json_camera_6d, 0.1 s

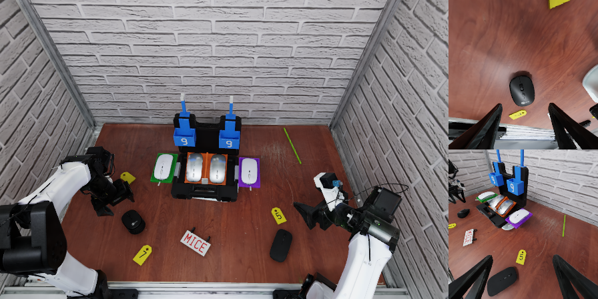R 244 135 722, -54 -30 79, 80 -47 37, 92. L -352 193 861, 17 62 77, 82 -53 24, 75. Camera 881, 2 -63 -77
{"right": {"position": [0.244, 0.135, 0.722], "rotation": [-0.262, -0.828, -0.496, 0.800, -0.474, 0.369], "gripper": 0.092}, "left": {"position": [-0.352, 0.193, 0.861], "rotation": [-0.555, -0.588, 0.589, 0.815, -0.526, 0.244], "gripper": 0.075}}

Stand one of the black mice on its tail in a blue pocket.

{"right": {"position": [0.241, 0.133, 0.720], "rotation": [-0.233, -0.831, -0.505, 0.789, -0.465, 0.402], "gripper": 0.092}, "left": {"position": [-0.352, 0.199, 0.863], "rotation": [-0.631, -0.479, 0.610, 0.759, -0.543, 0.359], "gripper": 0.076}}
